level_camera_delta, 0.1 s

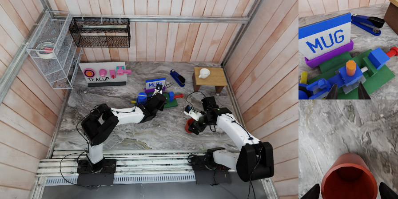R 277 882 392, -27 94 20, 65 3 76, 84. L 71 829 544, 26 50 83, 95 1 -30, 28. Camera 950, 2 84 54, 100 -2 0

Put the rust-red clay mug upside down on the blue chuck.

R498511506501501499501 L500500500500500500501
